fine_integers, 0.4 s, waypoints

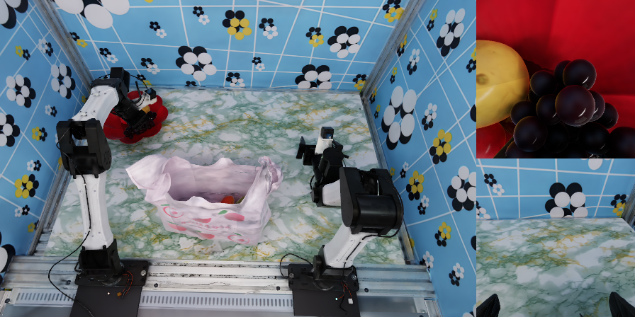R 421 -316 104, 97 -3 -24, -3 -100 0, 92. L 526 321 46, 23 -8 -97, -61 -79 -8, 60. Camera -137 -49 900, 52 0 -86, 2 -100 1
42121,-31650,10378,24618,-359,19242,9220,52645,32141,4636,29433,-10164,3912,6018

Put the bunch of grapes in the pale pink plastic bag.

42121,-31651,10382,24616,-359,19244,9220,49690,30755,14164,29056,-10487,4103,5491
